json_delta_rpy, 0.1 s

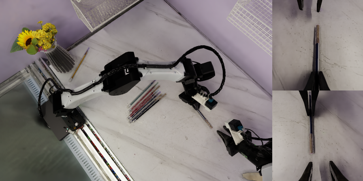R 451 -193 37, 12 71 -70, 99 -13 4, 29. L 448 -53 18, -8 -69 -72, -100 9 3, 5. Camera 139 -3 779, 19 23 -96, 77 -64 0

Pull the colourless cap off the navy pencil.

{"right": {"position": {"x": -0.7, "y": 0.0, "z": -0.3}, "rotation": {"roll": -0.1, "pitch": 0.1, "yaw": 0.1}, "grip": 0.31}, "left": {"grip": 0.00}}
